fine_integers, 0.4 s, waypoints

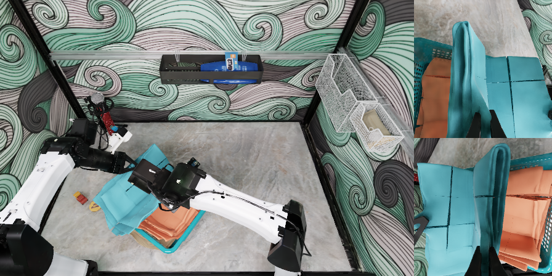R 219 62 249, 50 23 -84, -49 -71 -49, 9. L 312 180 239, 25 -68 -69, -44 -71 55, 9. Camera -125 -63 890, 65 0 -76, 0 -100 0
21930,6237,24924,-25228,8917,-5704,892,31165,18042,23862,23494,-4353,5234,912

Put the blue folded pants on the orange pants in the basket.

22499,4629,20561,-24641,9307,-6760,0,33230,19273,20858,23307,-4801,6675,0
